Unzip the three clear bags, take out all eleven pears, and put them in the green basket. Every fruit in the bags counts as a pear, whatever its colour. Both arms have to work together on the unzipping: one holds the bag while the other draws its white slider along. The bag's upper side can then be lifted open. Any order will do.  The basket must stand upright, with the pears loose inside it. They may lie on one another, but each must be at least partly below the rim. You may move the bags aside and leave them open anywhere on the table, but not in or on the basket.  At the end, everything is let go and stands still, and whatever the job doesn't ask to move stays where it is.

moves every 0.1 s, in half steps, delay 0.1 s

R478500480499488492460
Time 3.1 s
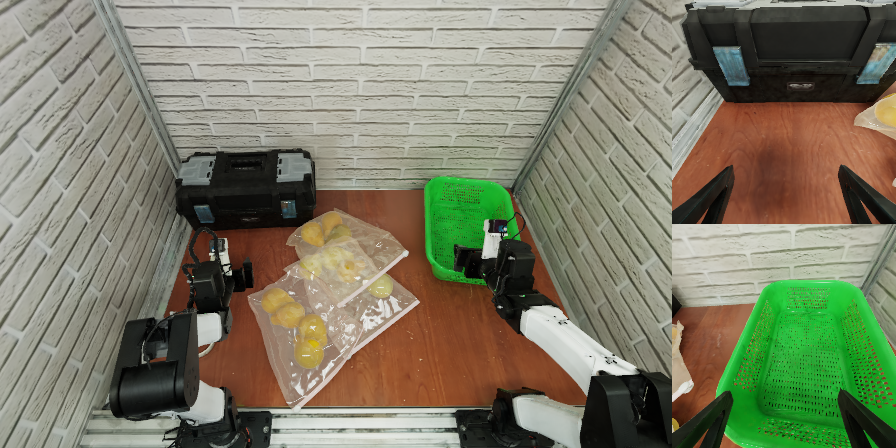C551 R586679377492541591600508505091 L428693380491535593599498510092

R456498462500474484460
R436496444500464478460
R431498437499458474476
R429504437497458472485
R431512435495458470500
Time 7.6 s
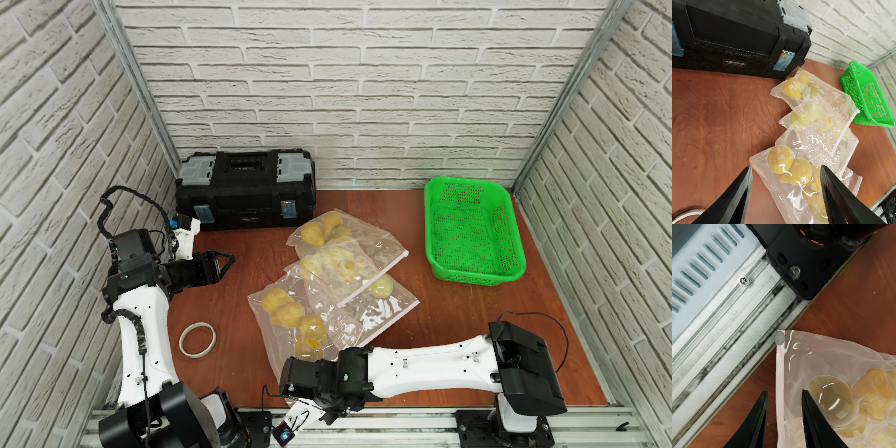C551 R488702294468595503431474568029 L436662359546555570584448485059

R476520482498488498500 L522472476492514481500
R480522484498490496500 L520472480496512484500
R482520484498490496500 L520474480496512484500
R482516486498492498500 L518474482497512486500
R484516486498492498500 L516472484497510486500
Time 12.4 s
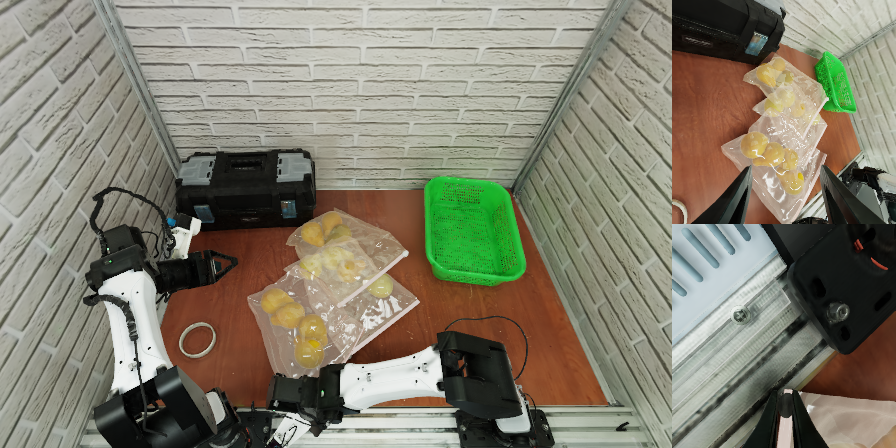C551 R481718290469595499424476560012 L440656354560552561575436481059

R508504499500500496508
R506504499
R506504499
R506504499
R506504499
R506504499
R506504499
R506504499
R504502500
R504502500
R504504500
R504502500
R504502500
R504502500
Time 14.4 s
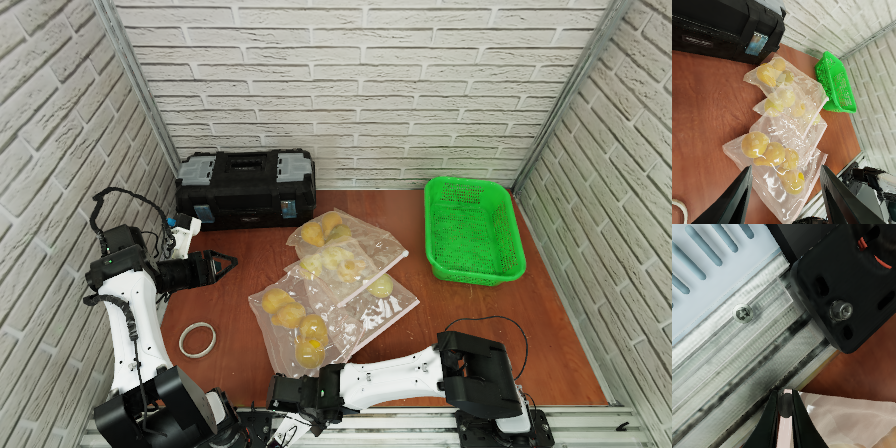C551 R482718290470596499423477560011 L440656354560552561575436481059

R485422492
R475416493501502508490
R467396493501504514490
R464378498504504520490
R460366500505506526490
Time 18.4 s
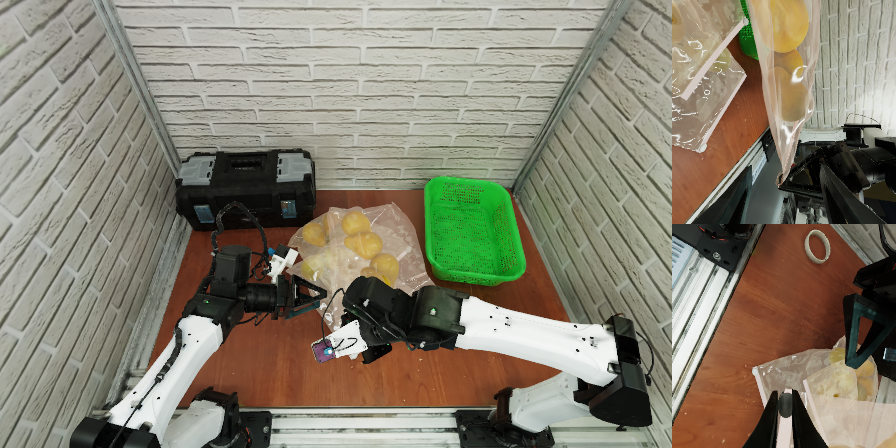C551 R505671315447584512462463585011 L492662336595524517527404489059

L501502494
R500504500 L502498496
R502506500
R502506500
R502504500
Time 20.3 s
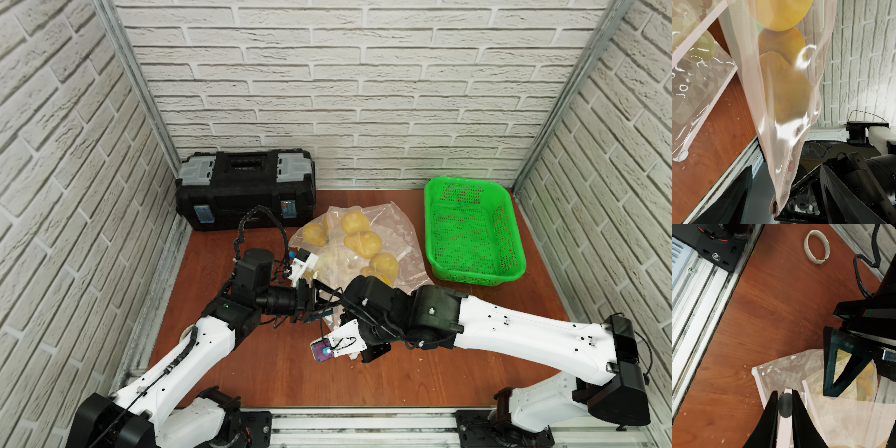C551 R505671315447584512462463585011 L503665335596524512526404489059

L516510518500492502500
L512506519502492502500
L506506517502492502500
L502504518502492502500
L500506516502492502495
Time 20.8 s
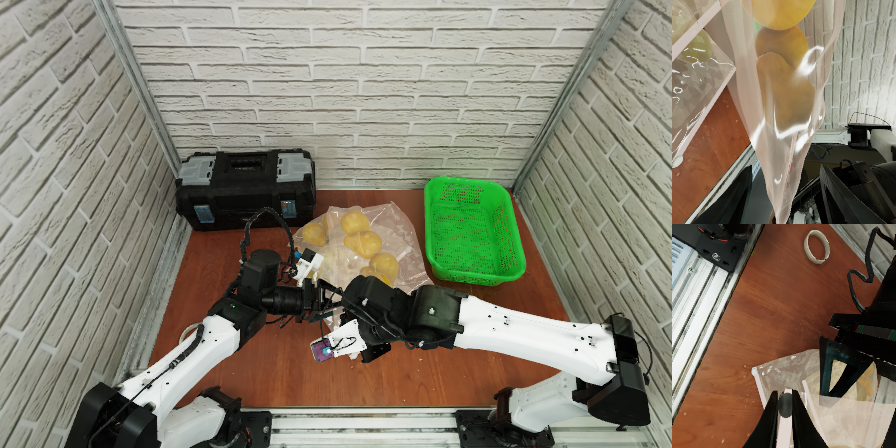C551 R505671315447584512462463585011 L505665335596524513525404490059

L499506514500494504495
L499506514500494504493
L499504512500496502493
L499502508502496502493
L499500506502496502493
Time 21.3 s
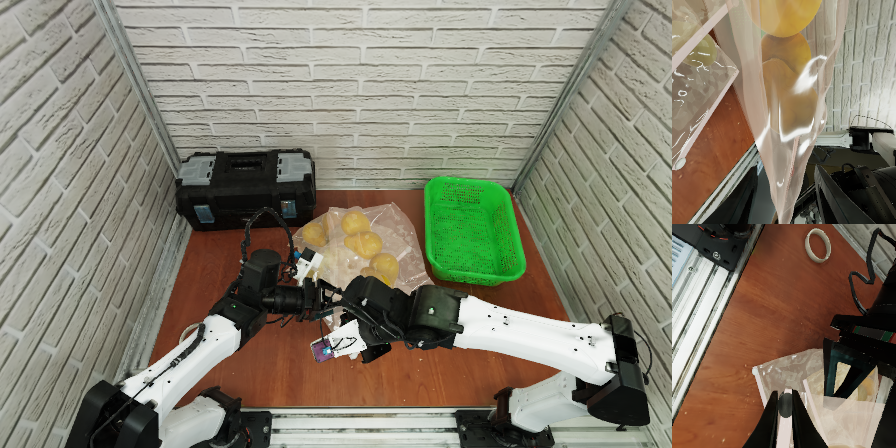C551 R505671315448584512461464585011 L505666336596525514526404490047

L499500506500498502493
R498496500 L498502504500498502493
R496494500 L498502502498498502493
R496494500 L500502502498498502493
R496494502 L498504502498498502493
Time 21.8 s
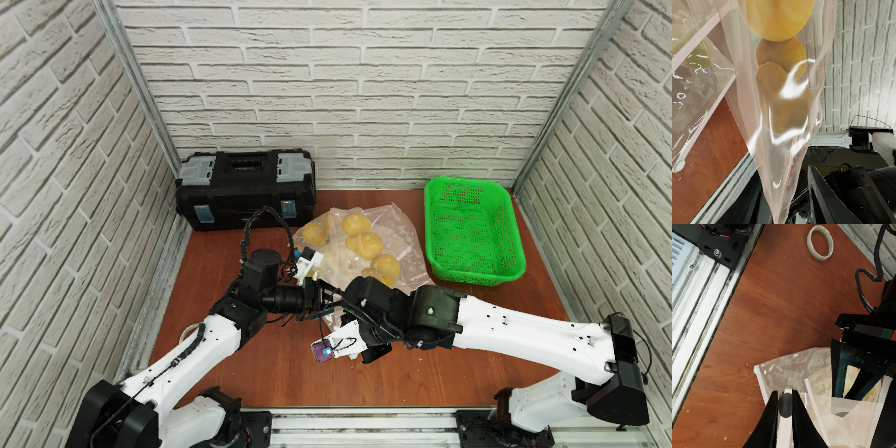C551 R505672315448585512461465585011 L505665337596524515526404489037

R496494502 L498504502498498502493
R496494500 L498504502498498502495
R496494500 L500504500498500502495
R496494502 L498504500498500502506
R496494500
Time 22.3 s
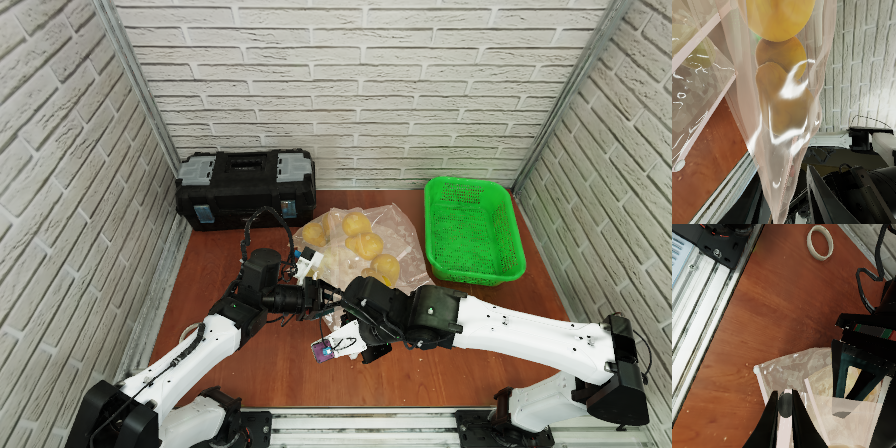C551 R505672315448585512461465585011 L505665337596525515526404489036

R496494500
R496494500
R496494500
R496494500
R496494500
R498494500
R496494500
R496494500
R496494500
R496494500
R496494500
R511494505
R523492510
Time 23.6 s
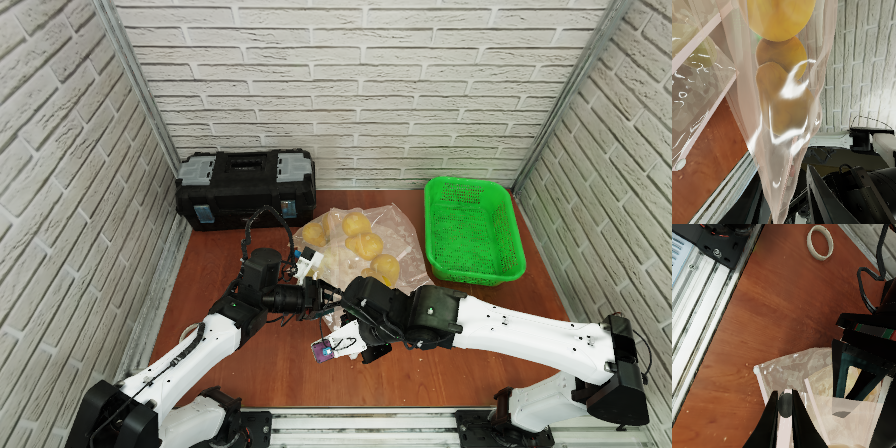C551 R505672315448585512461464585011 L505665337596525515527404490036

R548490519
R569488523
R584490530
R589494527 L500504498496500498506
R591502523499498492490
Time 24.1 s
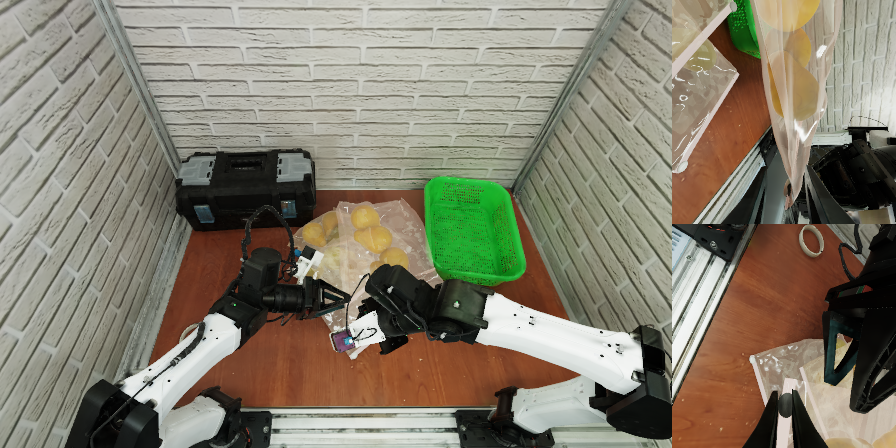C551 R515668320443581515464460584011 L505665337596525515527405488031

R590512517497496488490
R595532508490496483490 L502488496502500496506
R599550502484494478490 L504482498503502494500
R602554495479494476490 L504482498505502493500
R602552491477492476490 L502482500506502495506
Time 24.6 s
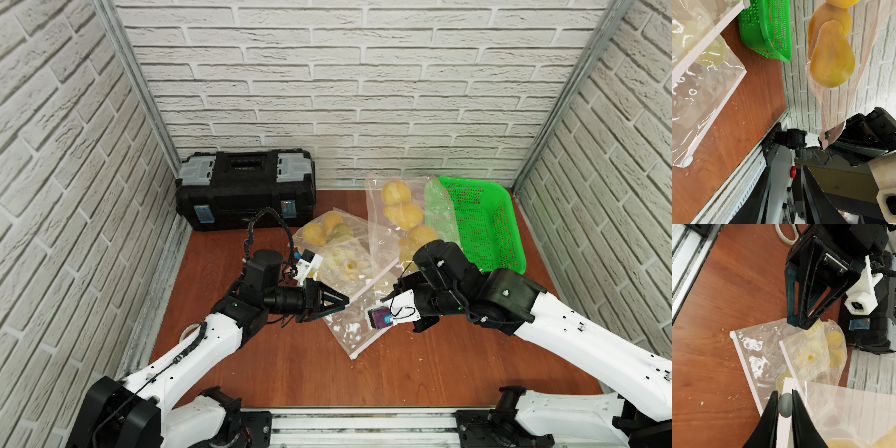C551 R530662330440577523469451581011 L505668337595528515529405493026

R597550488476490478490 L502484498508502495500
R597550484474490481490 L502486498506502495500
R595550482472490481490 L502490498504502498506
R586546477472488483490 L502496498
R561544468470488487490
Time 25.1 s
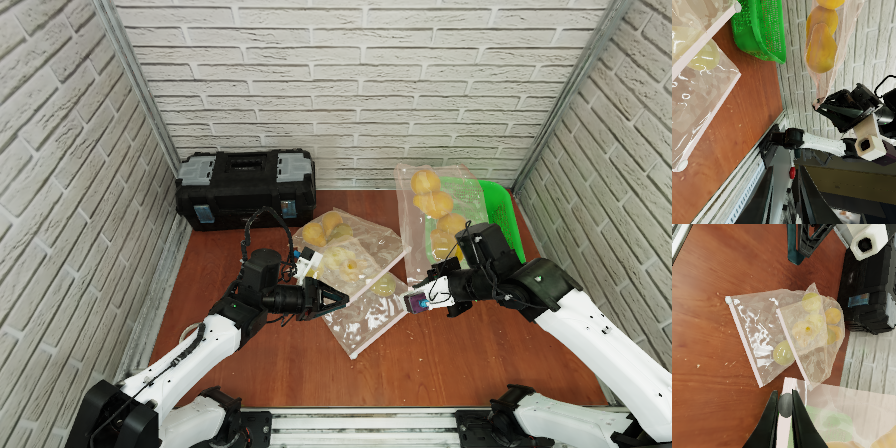C551 R548662337444579526468451581011 L505666337595525516527404490019

R549538465471488489490 L500500500500500500506
R543532465471490493490
R535528466471492493490
R533526468471494495490 L500500500500500500506
R527526467471492495490
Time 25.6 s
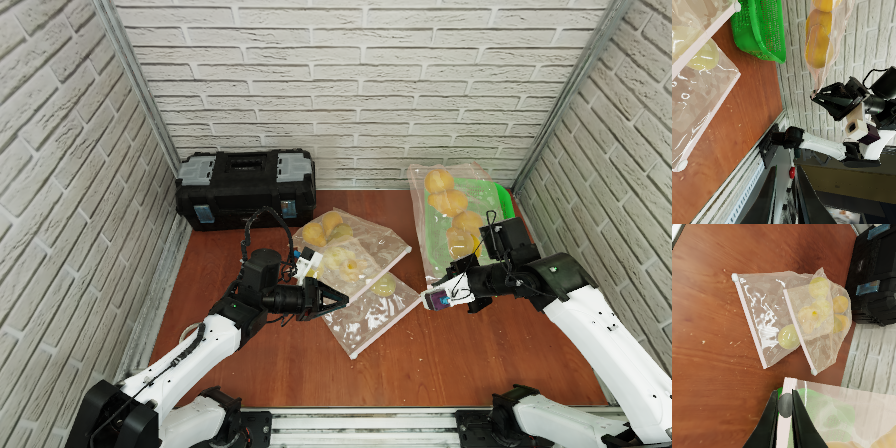C551 R556663338446581525464452580011 L505666337595525516527404490014

R525528467470494497490
R519528466470496497490 L500500500500500500506
R515526466470496497490
R515526466470496499490
R517524470470498499490 L500500500500500500506
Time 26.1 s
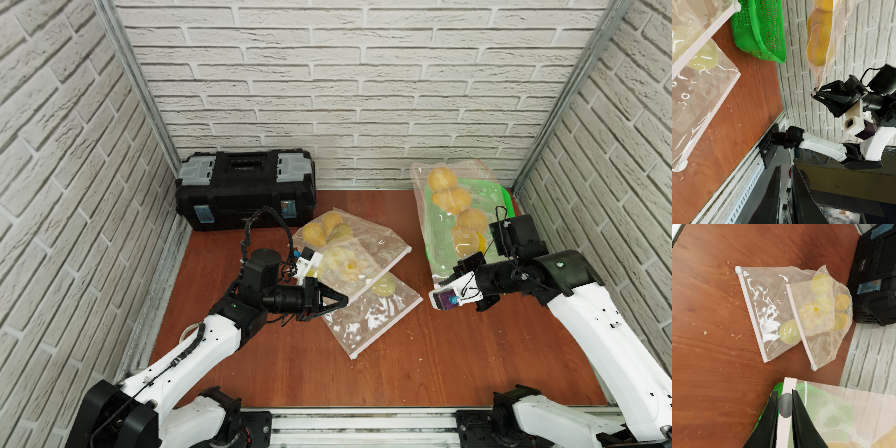C551 R560663339447581524462452579011 L505666337595525516527404490009

R519526468470498499490
R513526467468498499490
R508526465468498499490 L500500500500500500506
R502526464468498501490
R502524462468500501490
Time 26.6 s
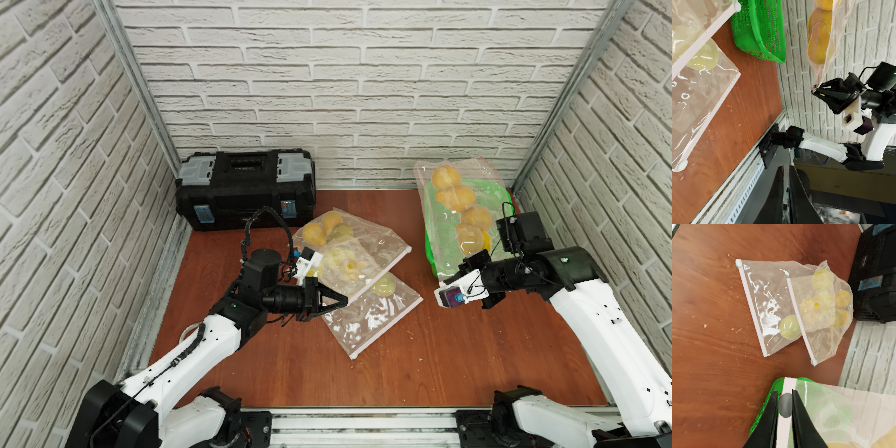C551 R562663340447582524461452579011 L505666337595525516527404490003

R500524462468500501490 L500500500500500500506
R500524462468500501490
R502524466472500501490
R503518468476502500490 L500500500500500500506
R503512472482502500490
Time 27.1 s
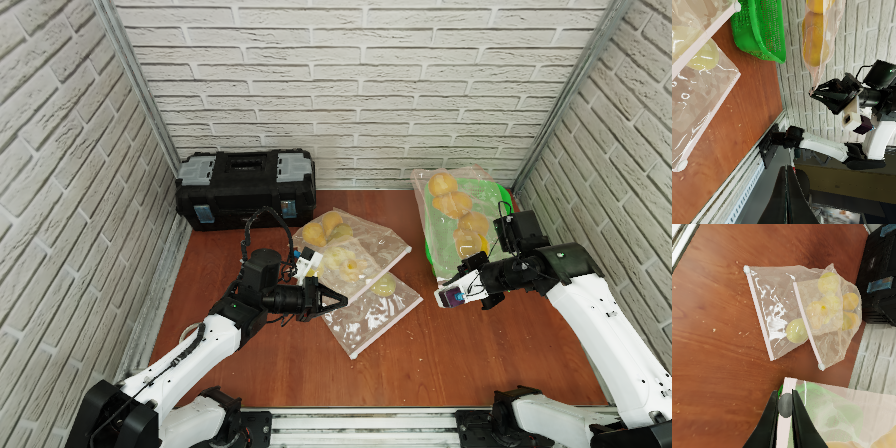C551 R562665338447583517461459582011 L505666337595525516527404490000

R502508478488500499490
R503506486492500499490
R501504494
hold
hold
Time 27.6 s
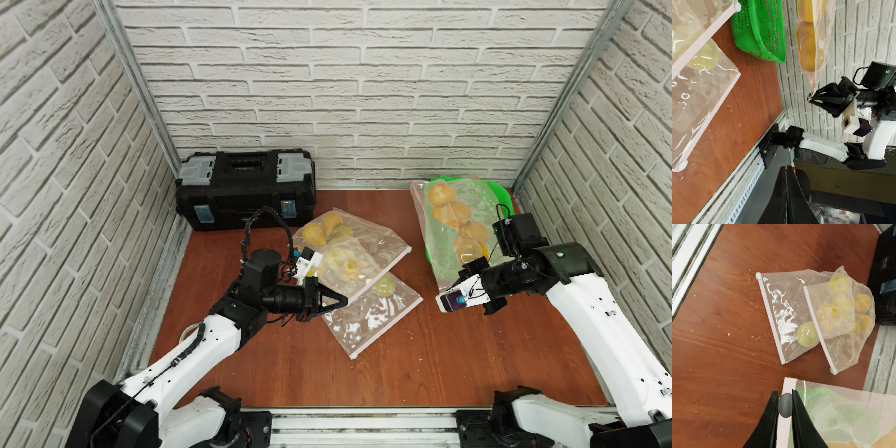C551 R562666335447584511461464585011 L505666337595525516527404490000

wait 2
R473502493 L491502491499502494540
R446504484 L482502482497502488540
R423506476 L475502472496504482529
R423510478504506498490 L471498473496504480507
R428514483504512496490 L473492475498504478500
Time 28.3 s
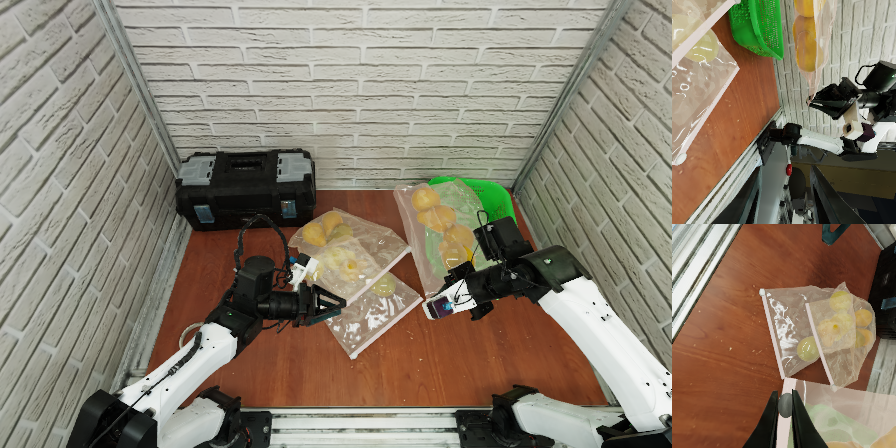C551 R551665330445583507456464583011 L502668333597520515521403492045

R429516489504514496490 L473490475500506476500
R429516493506516497490 L475490474500506476500
R427518496506516497490 L477488474500506478500
R423520498506516497490 L479486476500506480500
R421518498506516497490 L482484478502506482500
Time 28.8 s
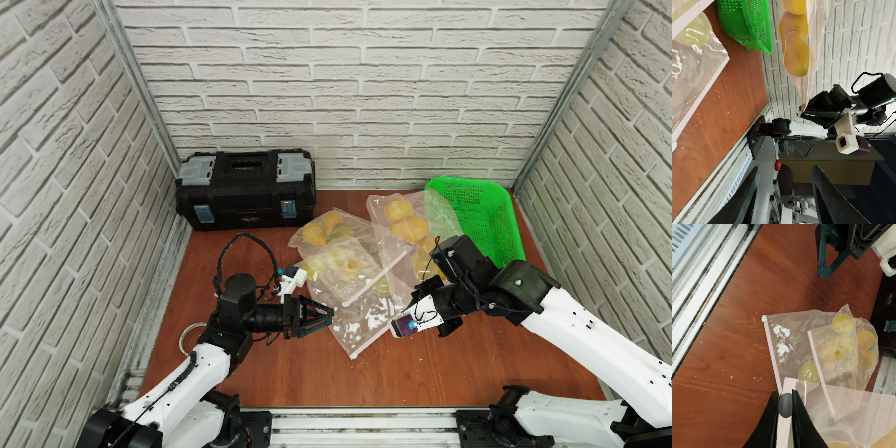C551 R535667322447584506455466583011 L497669328599507512508400495045

R419514498508516499490 L487486487503504488500
R417506499510516501490 L493486493503502492500
R441496510510514503490 L498488498
R443488514513514507490 L498494500
R447488514513512507490
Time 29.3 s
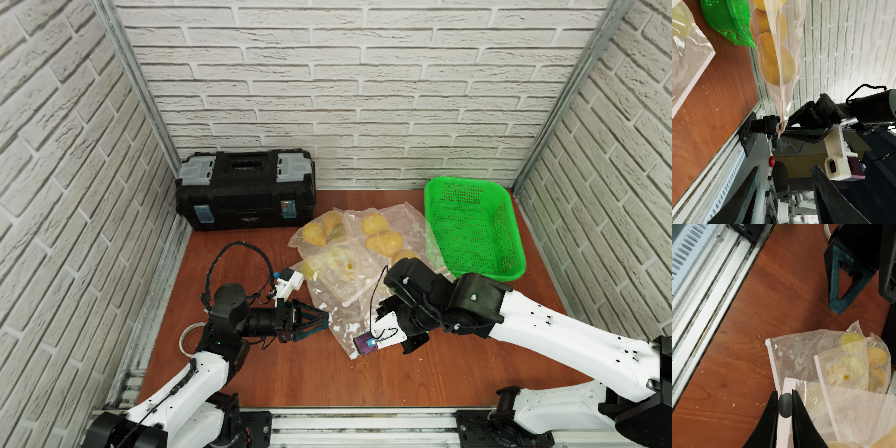C551 R522671318449586506456469584011 L495666327599502510502400493045

R445490508513510505490
R457492509511508505490 L498504502
R463492512511508505490 L498502504
R469490513511508505490
R465490510511506505490
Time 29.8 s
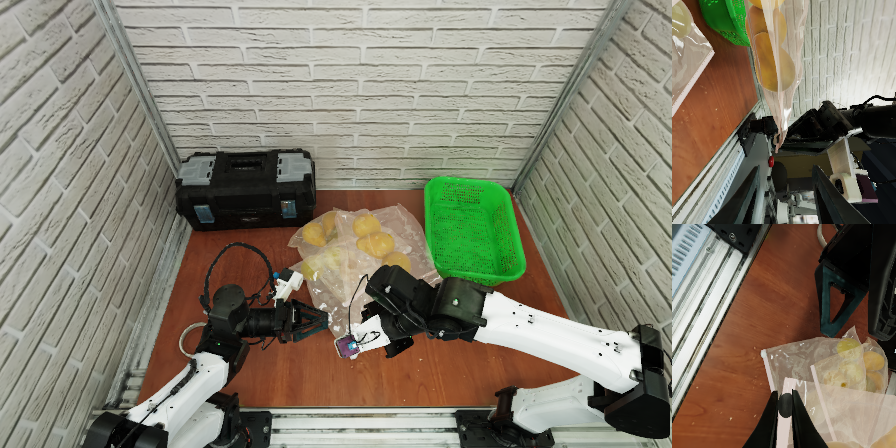C551 R514671316449586507458468585011 L495667327599501511502400493045

R467490509511506505490
R471492509510506503490
R473492511510506503490
R473492511511506505490
R473492511511504505490
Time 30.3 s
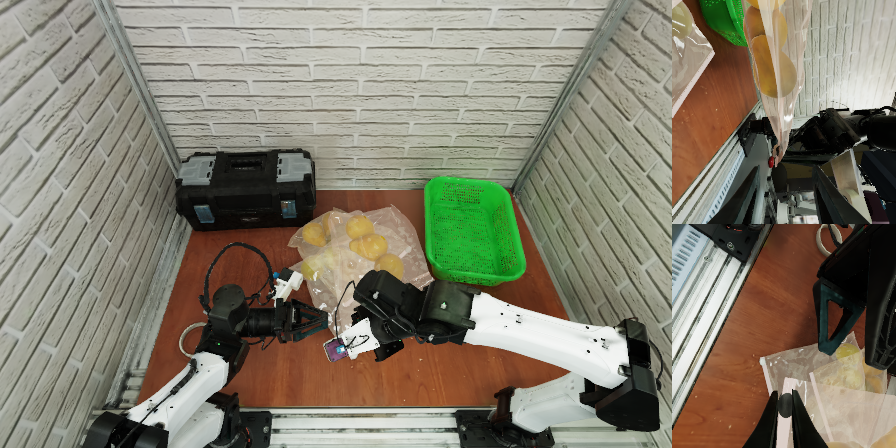C551 R510671314449586507458468585011 L495667327599501511502400493045

R479492512511504505490
R483490514511504505490
R488490515511504505490
R490490515510504503490
R490490515510504503490
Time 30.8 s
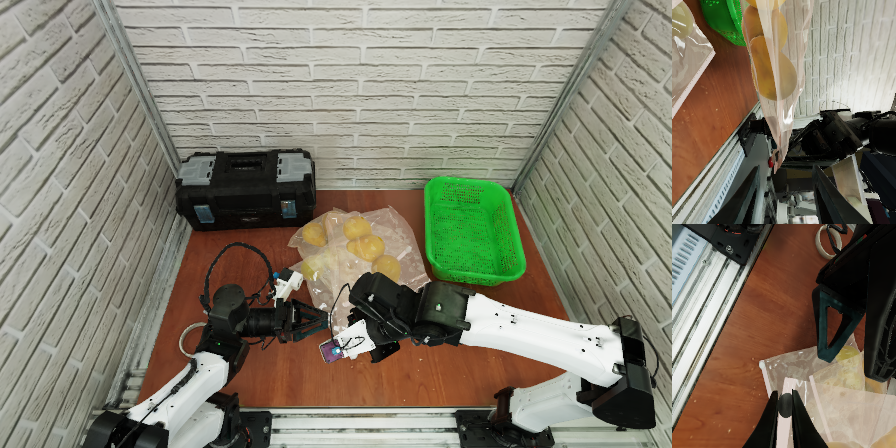C551 R509671314449586508458467585011 L495667327599501511502400493045

R489492513508504503490
R493494509506502503490
R496498504
hold
hold
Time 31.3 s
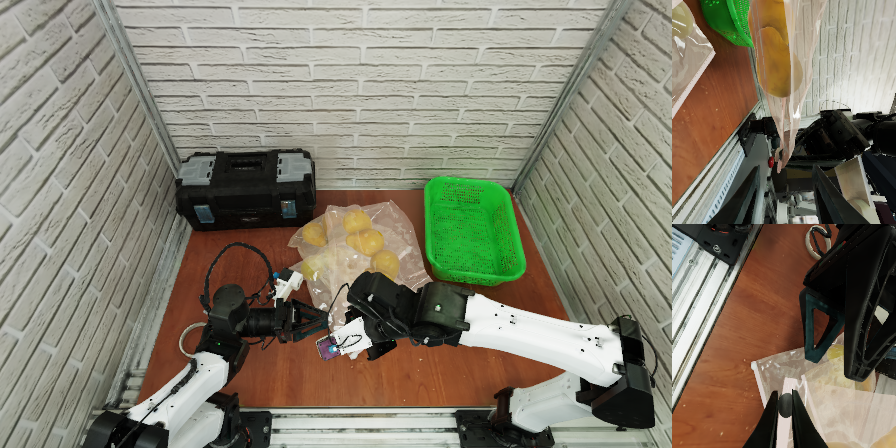C551 R507670316448584513460463584011 L495667327599501511502400493045

hold
R502504498
R502504498
R502504498
R502504498
R502504498
R502504498
R502504498 L518498500
R502502498 L534498500500498502500
R502504498 L543496504
R502502498 L539492506
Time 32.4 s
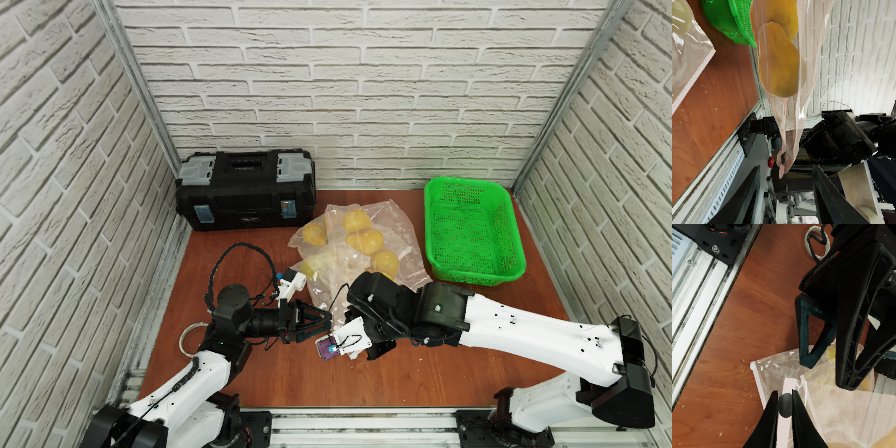C551 R507670316448584513460462584011 L499667326600502509503400494045

R502502498 L529494511502494502500
L525494509504494502500
L523492508504496500500
L521496506
L521498506
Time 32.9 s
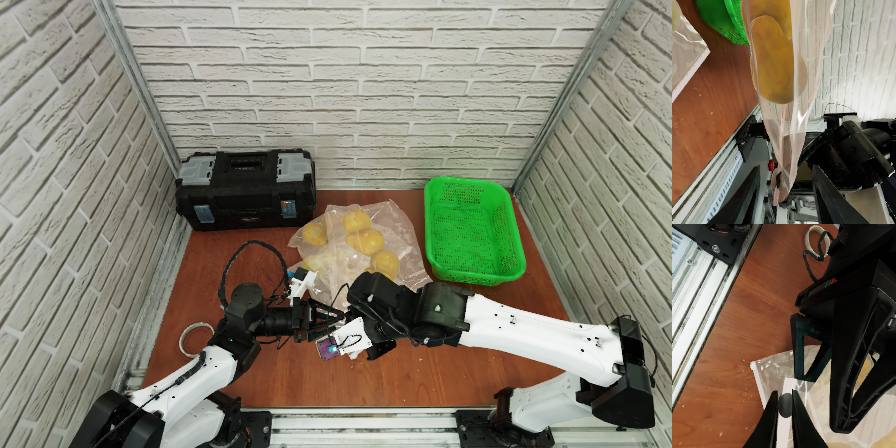C551 R507670316448584513460463584011 L503667327599504511504400495045

L521494504
L516490502506498497500
L510488501506498497500
L506488501
L504490502504500498495
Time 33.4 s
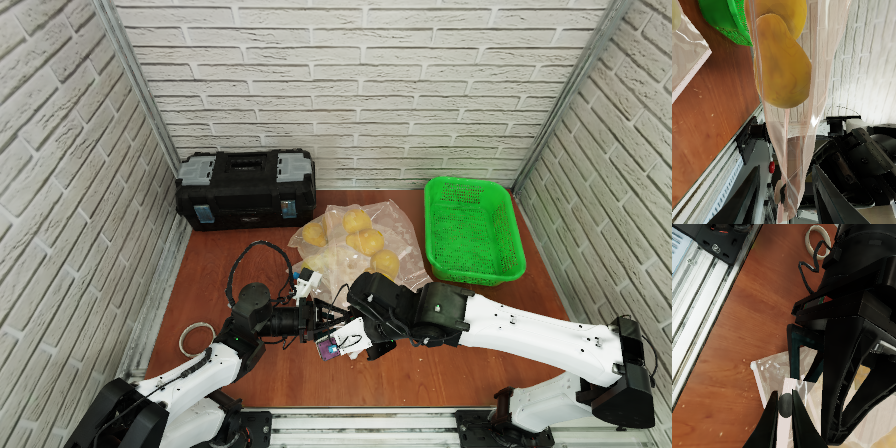C551 R507670316448584513460463584011 L506668328599505512505400495045

L504490500504500498495
L504492500504500498490
L504494498502500498490
L502496500502500500490
L500500500500500500490
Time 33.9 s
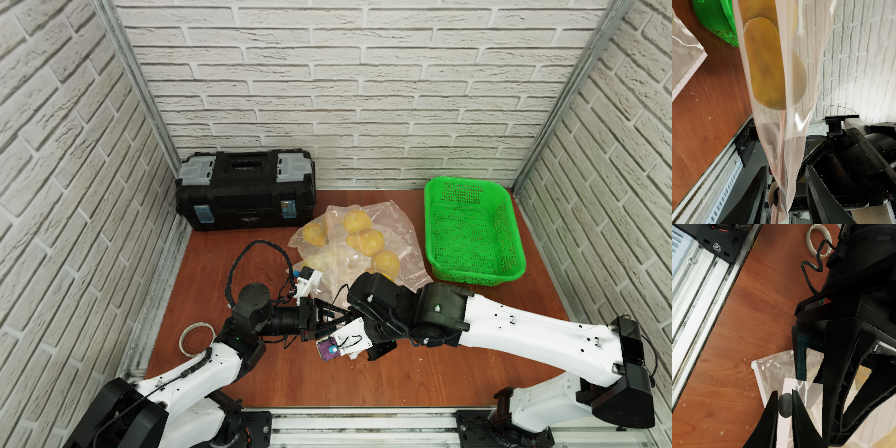C551 R507671316448585513460463584011 L506667328599503512504400493033

L500500500498500500495
L500500500500500500495
L500500500500500500495
L500500500500500500505
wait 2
R508498503
R517498506
R525496509
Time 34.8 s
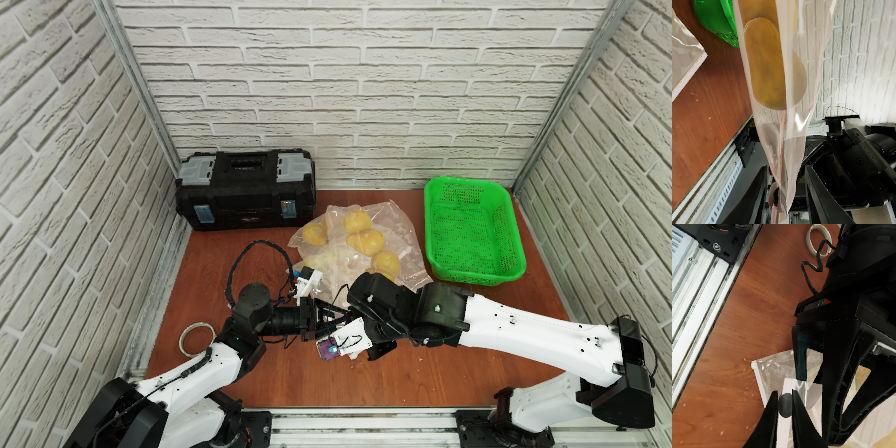C551 R507671316448585513460463584011 L506667328599503512504400493032

R531496511
R533496511
R535496510
R529498507
R529498507
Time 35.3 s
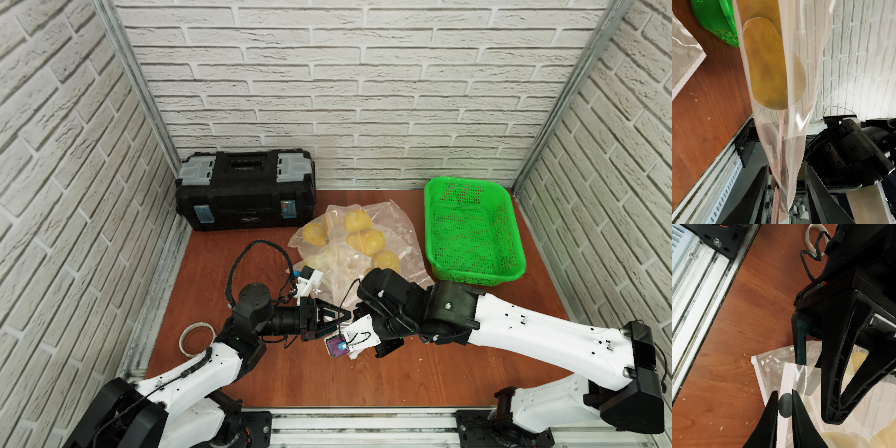C551 R512670318447584513460462584011 L507666328599503512504400492032

R529500507
R529500507
R529500507
R529500507
R531498507
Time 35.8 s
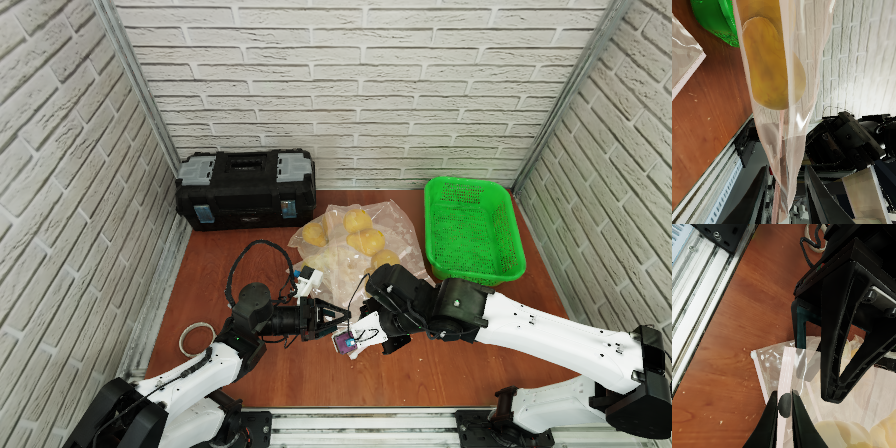C551 R515670319447584513460462584011 L507666328599503512504400492032

R525500505
R520500502
R514500501
R514500501
R514500501
R512500501
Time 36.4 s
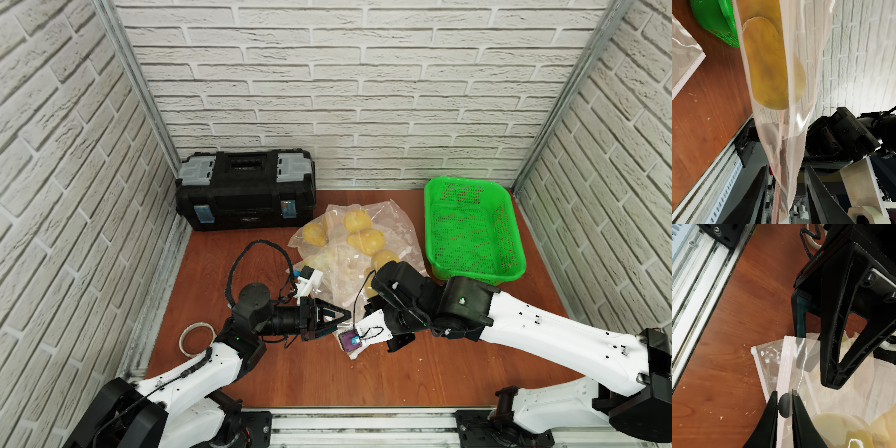C551 R516669319447584513460462584011 L507666328599503512504400492032

R512502499
R508502499
R506502497
R502502498
R502502498
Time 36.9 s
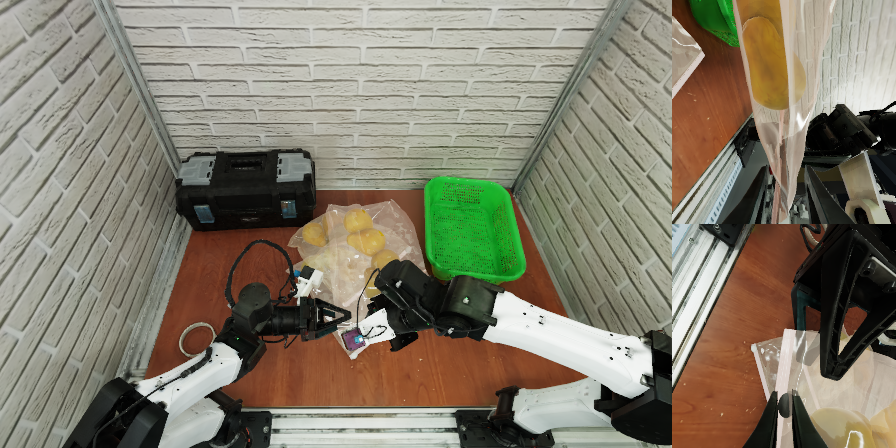C551 R518669320447584513460462584011 L507666327599503512504400492032

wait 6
R523500506
R544498514
R560496520
R567496521
R565496521
R564496519
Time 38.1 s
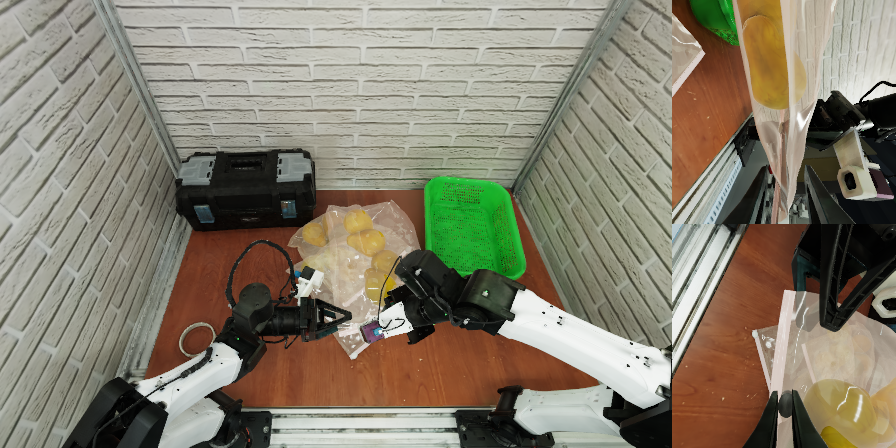C551 R528668324448584513460463584011 L507666327599503511504400492032

R564496519
R564496519
R562496518
R560496518
R560496518
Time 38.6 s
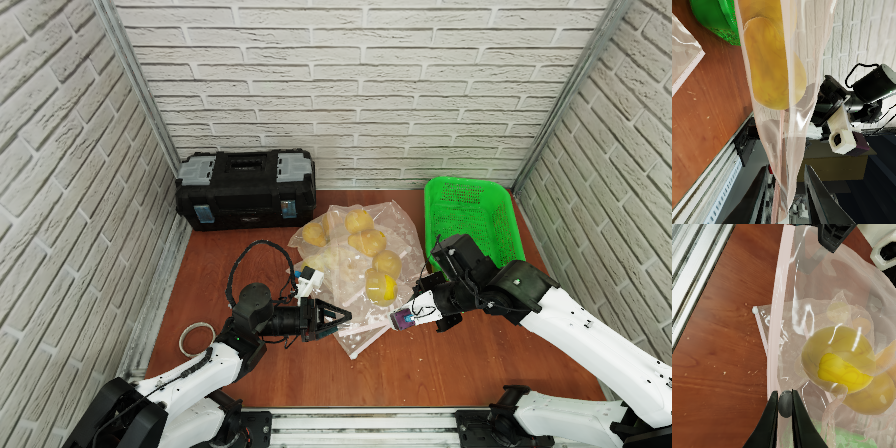C551 R542667329448584513461463584011 L507666327599503511504400493032

R560496518
R556494516
R550494515
R537492510500496498490
R529490509 L500496500
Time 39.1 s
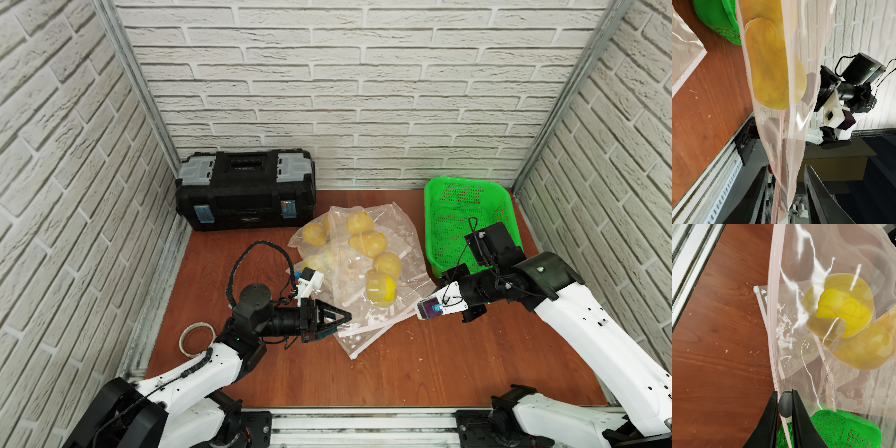C551 R554667333448584513462463585011 L507667327599504511504400493032

R523490508 L500496500
R521494506 L500496500
R510496503498494500490 L500496500
R508496503498494500490 L500496500
R508496503498494500490 L500496500
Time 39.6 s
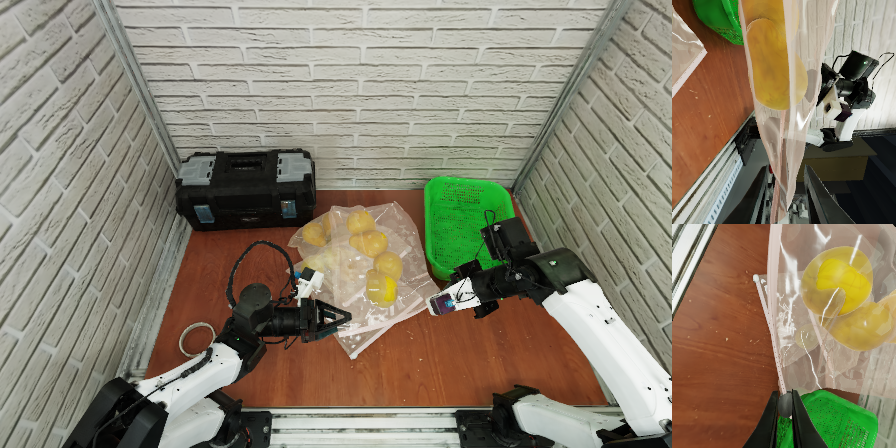C551 R559666334449585514462463585011 L507667327599504511504400493031

R511496505498494502490
R513498505498494500490
R513496505 L500498504
R510496503 L498500504
R508498503 L498500504498498500505
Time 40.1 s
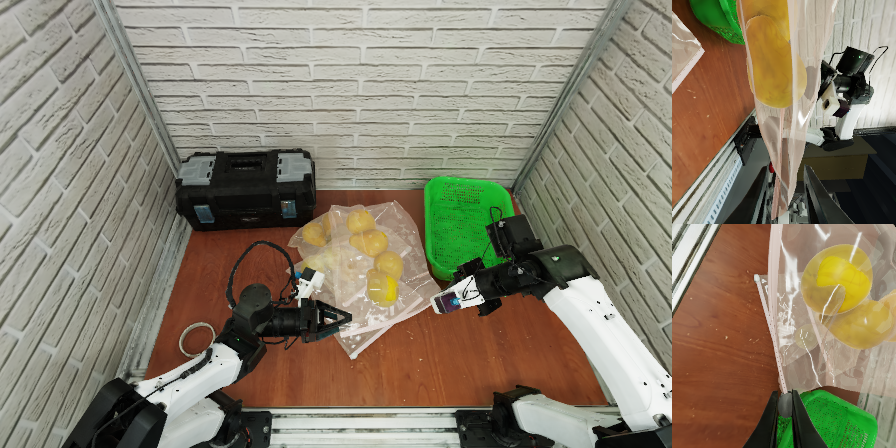C551 R560665335448584513461463584011 L507667327599503511504400493029

L498500504500500500505
hold
L500500502500500500505
L500498502
hold
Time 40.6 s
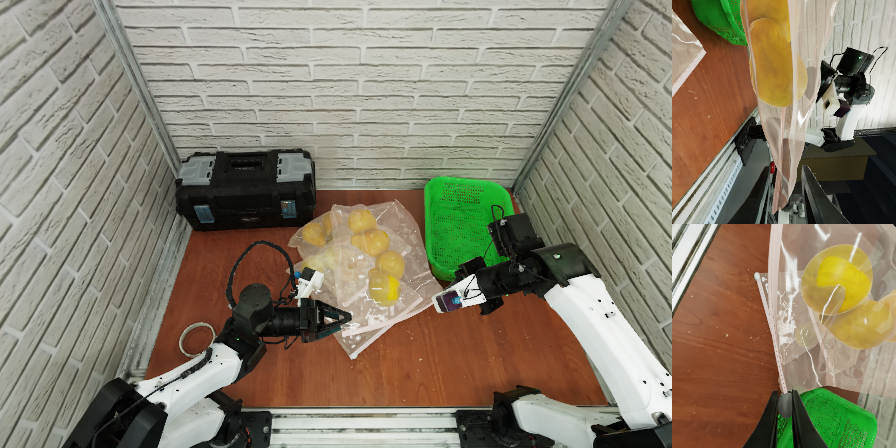C551 R561665335448584513460463584011 L507667327599503511504400493026

hold
L500498500500500500505
hold
hold
hold
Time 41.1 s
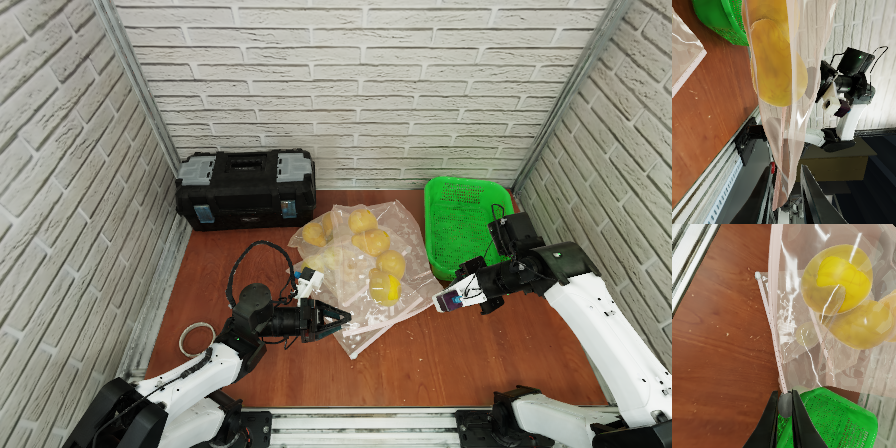C551 R561665335448585512460464584011 L507667327599504511504400493025

hold
L500496500500500500505
L500496500500500500514
R500500500
L502494500502500498530
R497494506500504504490 L504494496502504498521
R495494509503504506490 L503494494502504498511
R495494509503504506490 L503494494
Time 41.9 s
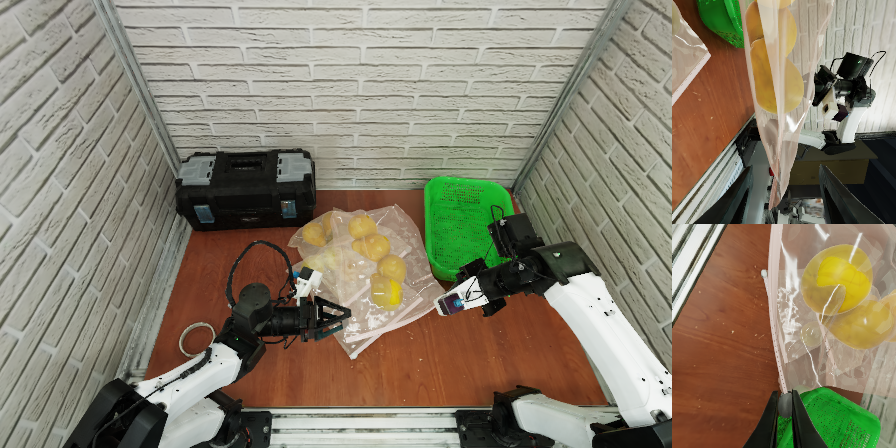C551 R562666334450586510458465584011 L506667328599504513505400494058

R493494509503504506490 L504496496
R495494507 L502496498
R494494505 L474496497
R496496502 L443498494
R496498500 L420498488
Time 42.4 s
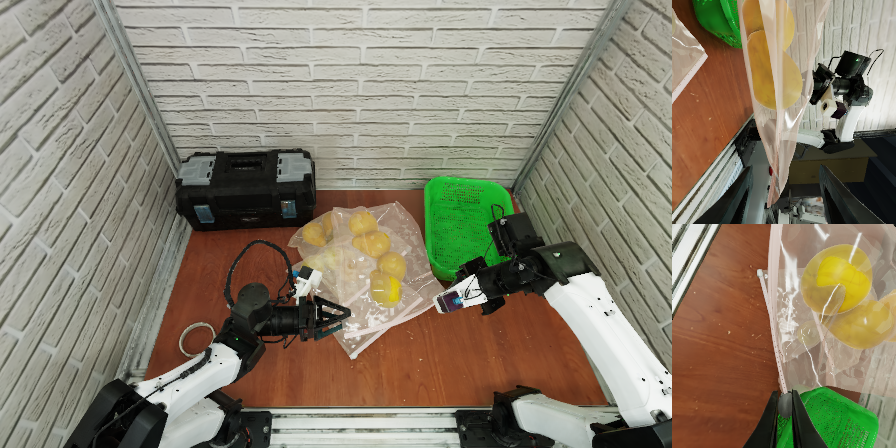C551 R561666335449585512460464584011 L503665329599502515503400491058

L415508477494506503500
L436520464489510511500
L458524460486510516500
R472502499500494496490 L478518462486508520500
R446506502501490494490 L487512469488502521500
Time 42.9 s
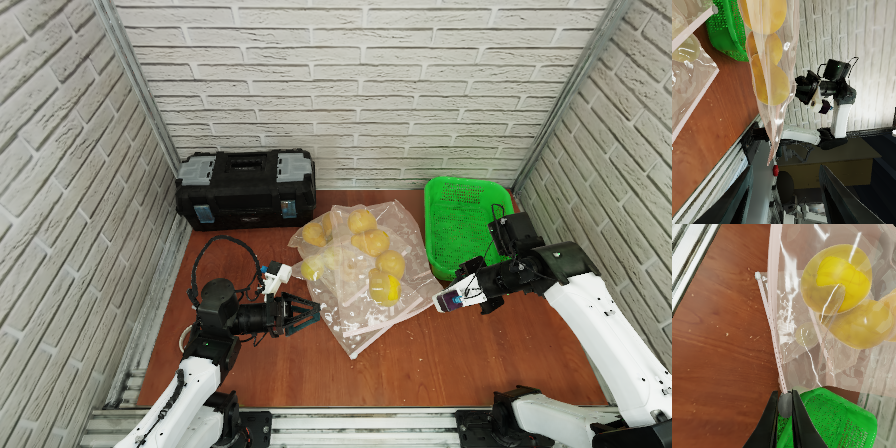C551 R561665335448585512460463584011 L490660328598504517507401487058

R424508506501486490490 L489514473487494531500
R423510518503490488490 L489514471486488540500
R426508528507494485490 L489510469487482548500
R427504530508494485490 L489512467487480552500
R427502530510494485490 L487522467485478554500
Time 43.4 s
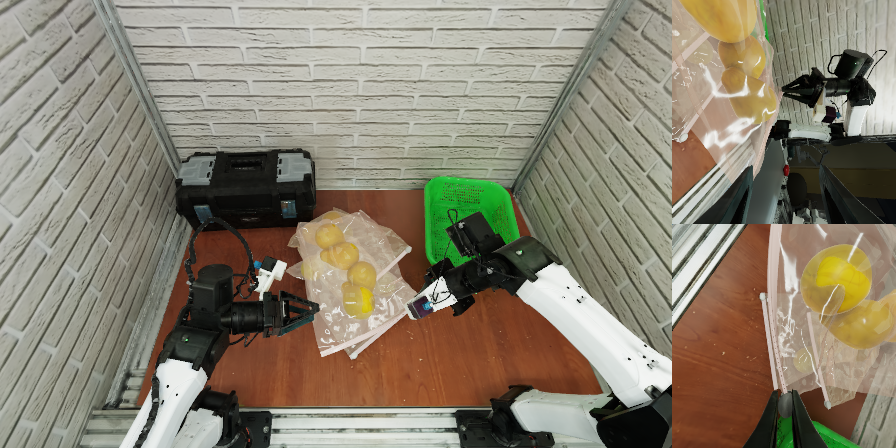C551 R544667334451587503447467578011 L489653324595522524526405485058

R425502530511494487490 L483528472486476556500
R425504530511494487490 L481536474486472558500
R424506528509492487490 L477540476488470560500
R422506528509492487490 L475554476490468557500
R422506526511492487490 L472566479492464557500
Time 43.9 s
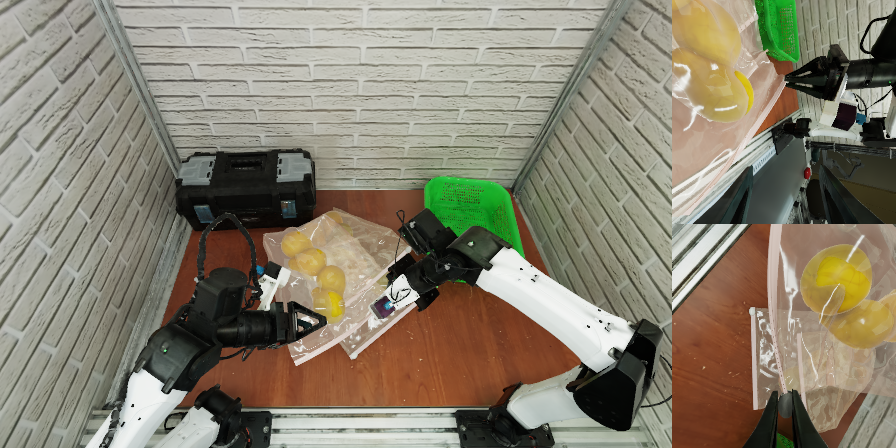C551 R527668336456590500438470572011 L491651316582547531553416488058

R422506524511490487490 L472586481493462553500
R422508524510490485490 L470592485497460551500
R424514522508488485490 L469596493501460546460
R429522515508488481490 L468608497501460544460
R448544503506486479490 L470616499501460544460
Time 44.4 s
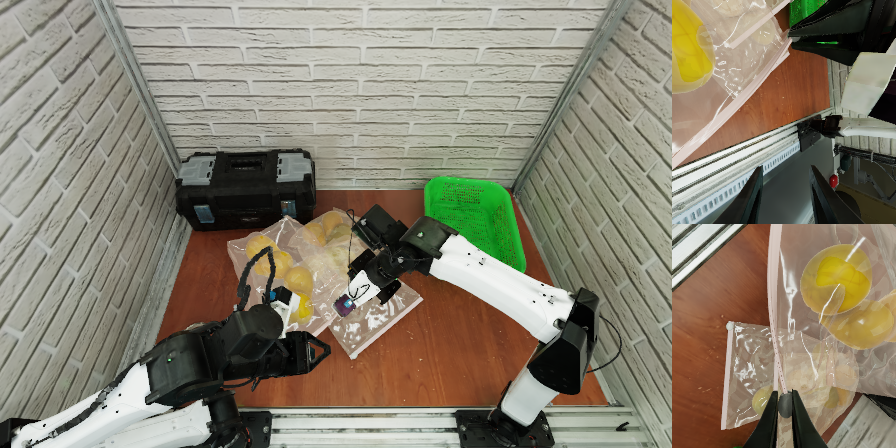C551 R509669339459591498430470564011 L492663307566566536572431494019

R463562496508484479490 L472614499503464544481
R493578489506486479490 L474608497504466542494
R511586489508486483490 L473604495506468540500
R525594489508488485490 L473600491508470539500
R529588489511488489490 L471598491510470539500
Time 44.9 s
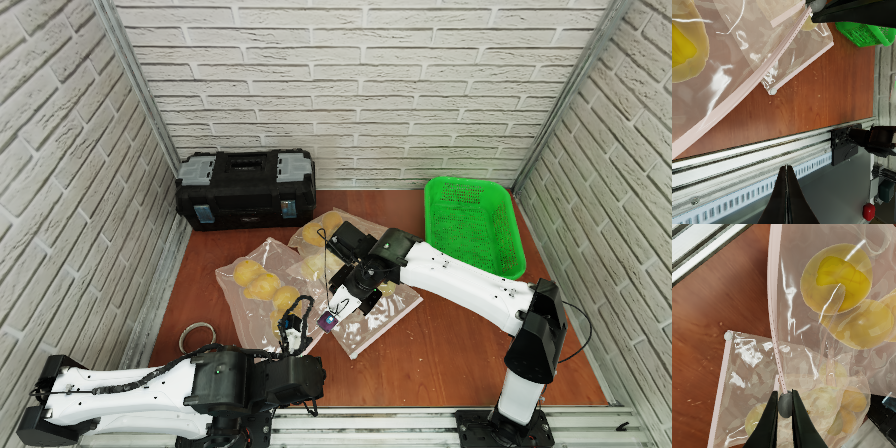C551 R507684335470595493422480559011 L494681302546578542586448503000

R521566492516488494490 L471596493510472537500
R514550497516486500490 L469594493510472537500
R504536504516490502490 L470592497510474535500
R501530510514492503490 L470588501511478533500
R497516512514494501490 L463584514511482527500
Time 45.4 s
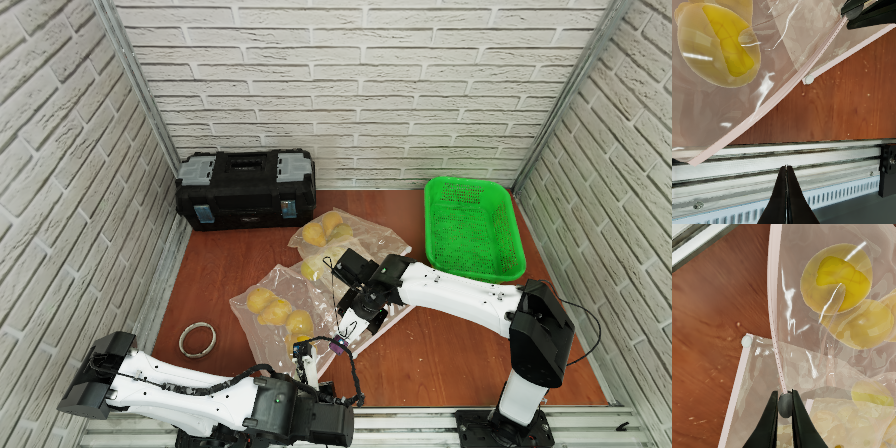C551 R511697332473596492419482555011 L494698297523585546594468513000

R497504512512496501490 L458574520510486523500
R499498510512496499490 L458560524510490517500
R505500508510498497490 L464540522510494515500
R507500505510498495490 L462534524510494515500
R509502505508498495490 L461532526510496517500
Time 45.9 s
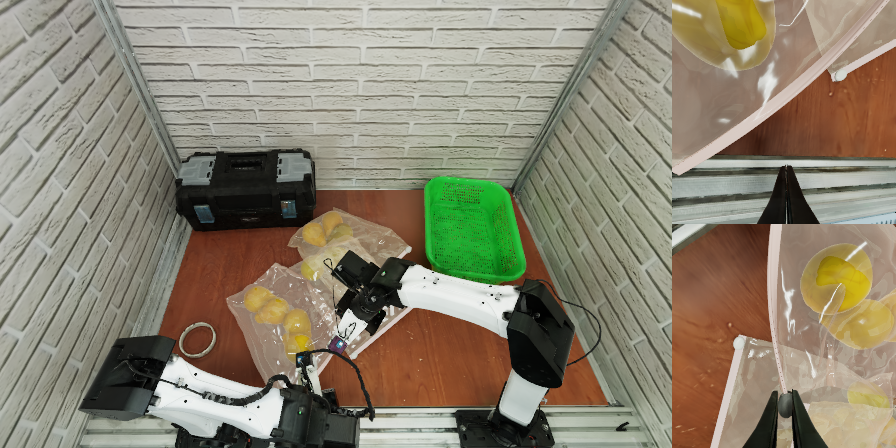C551 R510698333471596495419478554011 L493708297518586548594471517000

R508500503508498495490 L455534527510496519500
R506500501506498497490 L452534525510498521500
R504498502 L452532523510500521500
L454530523510500521500
L454530523510500521500
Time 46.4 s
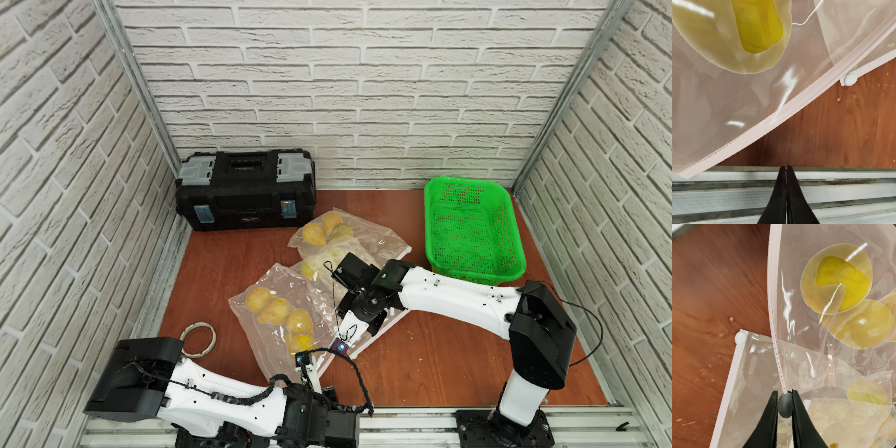C551 R511698333473596497418478552011 L493711299516586548594472519000

L454528523510500521500
L454522521510500521500
L454518519510502521500
L453514517510502521500
L453514517508502521500
